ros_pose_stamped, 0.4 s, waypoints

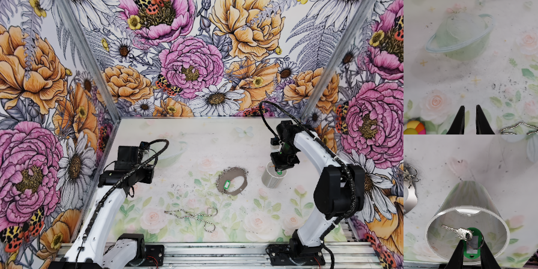R 313 -287 119, -2 -1 -100, 14 -99 1, 20. L 276 277 175, 59 -12 -80, -20 -98 0, 14. Camera -138 58 886, 65 0 -76, 0 -100 0
right_pose: {position: {x: 0.3126, y: -0.2874, z: 0.1188}, orientation: {x: 0.998, y: 0.068, z: -0.010, w: 0.005}}
right_gripper: {position: 0.0199}
left_pose: {position: {x: 0.2758, y: 0.2767, z: 0.1747}, orientation: {x: 0.943, y: -0.095, z: 0.318, w: 0.032}}
left_gripper: {position: 0.0137}

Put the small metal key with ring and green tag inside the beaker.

right_pose: {position: {x: 0.3154, y: -0.2851, z: 0.0967}, orientation: {x: 0.998, y: 0.068, z: -0.004, w: 0.003}}
right_gripper: {position: 0.0148}
left_pose: {position: {x: 0.2756, y: 0.2767, z: 0.1745}, orientation: {x: 0.943, y: -0.095, z: 0.318, w: 0.032}}
left_gripper: {position: 0.0145}
